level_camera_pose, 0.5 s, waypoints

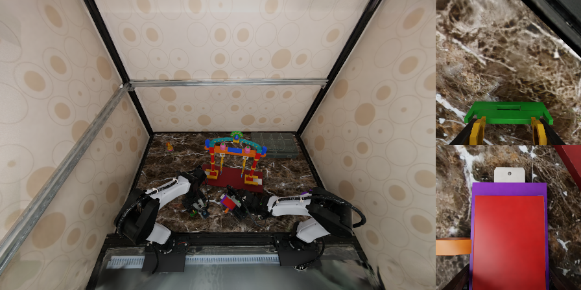R 104 881 300, -40 86 31, 61 0 79, 67. L -106 845 284, 13 98 -15, -77 0 -63, 57. Camera 897, 0 76 65, 100 0 0
R526720325460586531561500579067 L473711321513598485423500437057

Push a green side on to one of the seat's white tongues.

R525717325458586529558501581053 L473708322514598486426501433044
